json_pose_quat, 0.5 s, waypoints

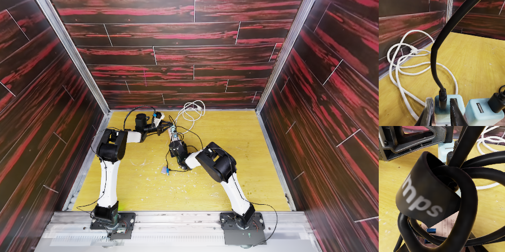R 421 29 30, 83 26 -49, 30 -95 1, 49. L 532 75 91, 39 -90 -19, -91 -40 4, 23. Camera -128 -64 891, 63 1 -78, 0 -100 -1
{"right": {"position": [0.421, 0.029, 0.030], "rotation": [0.075, -0.853, -0.132, -0.499], "gripper": 0.049}, "left": {"position": [0.532, 0.075, 0.091], "rotation": [0.360, 0.654, -0.410, 0.524], "gripper": 0.023}}

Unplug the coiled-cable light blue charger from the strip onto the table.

{"right": {"position": [0.418, 0.027, 0.021], "rotation": [0.064, -0.862, -0.140, -0.483], "gripper": 0.004}, "left": {"position": [0.536, 0.064, 0.094], "rotation": [0.363, 0.647, -0.417, 0.525]}}
